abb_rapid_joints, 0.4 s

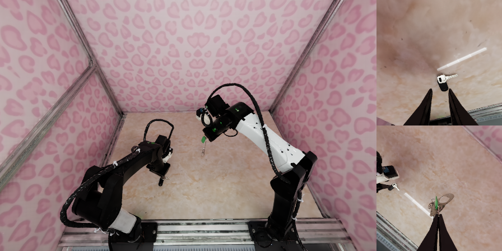R joints 36 112 118 -72 -2 -6, 367 -35 231, 31 27 -91, 66 -75 0, 2. L joints -21 92 58 -55 1 6, 251 207 54, 0 -1 -100, -45 -89 1, 30. Camera -49 60 800, 64 0 -77, -1 -100 -1
T_ROB_R: MoveAbsJ [35.7,111.7,118.3,-72.4,-1.9,-5.5], vmax, fine, tool0;
T_ROB_R: g_MoveTo 1.6;
T_ROB_L: MoveAbsJ [-20.6,91.9,57.5,-55.0,0.8,6.2], vmax, fine, tool0;
T_ROB_L: g_MoveTo 29.9;

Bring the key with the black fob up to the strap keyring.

T_ROB_R: MoveAbsJ [35.5,111.8,118.1,-72.5,-2.8,-5.5], vmax, fine, tool0;
T_ROB_R: g_MoveTo 0.0;
T_ROB_L: MoveAbsJ [-20.6,91.9,57.5,-55.1,0.8,6.2], vmax, fine, tool0;
T_ROB_L: g_MoveTo 29.5;
